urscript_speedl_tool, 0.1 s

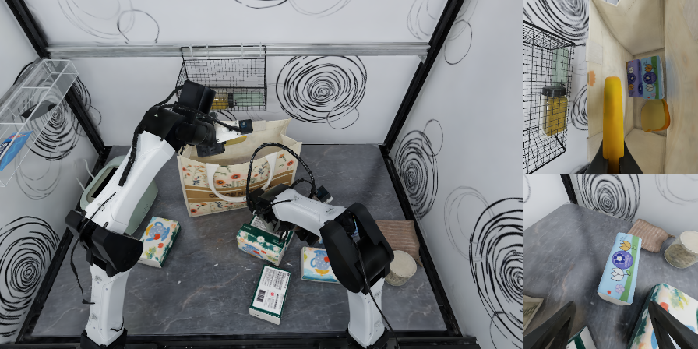R 167 754 463, 72 57 39, 48 0 -88, 84. L -105 560 596, 30 72 63, 17 60 -78, 8. Camera 879, 0 77 64, 100 -1 0

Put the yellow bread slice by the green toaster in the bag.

speedl(in_tool([0.000, 0.000, 0.000, 0.00, 0.00, 0.00]), a=5) # right
rq_move(27) # right
speedl(in_tool([-0.072, 0.013, 0.121, -0.26, -0.05, -0.09]), a=5) # left
rq_move(246) # left
